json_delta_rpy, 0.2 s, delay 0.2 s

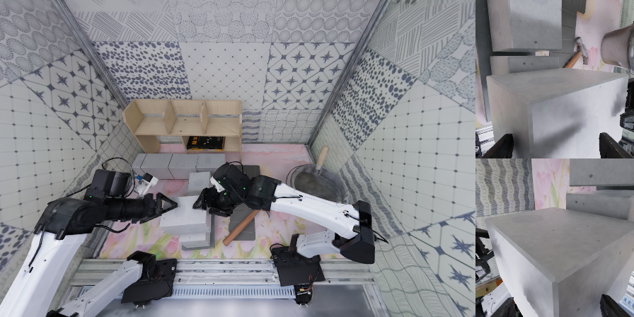R 141 53 271, 2 78 -63, -3 -63 -78, 66. L 149 176 283, 23 -62 -75, -3 -77 63, 67. Camera -75 -44 804, 63 -6 -78, -10 -100 0

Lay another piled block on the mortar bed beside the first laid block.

{"right": {"position": {"x": 0.9, "y": 6.2, "z": 10.9}, "rotation": {"roll": 3.2, "pitch": -1.2, "yaw": 0.8}, "grip": 0.69}, "left": {"position": {"x": -4.1, "y": -5.8, "z": 2.9}, "rotation": {"roll": -2.7, "pitch": 1.0, "yaw": -1.5}, "grip": 0.62}}
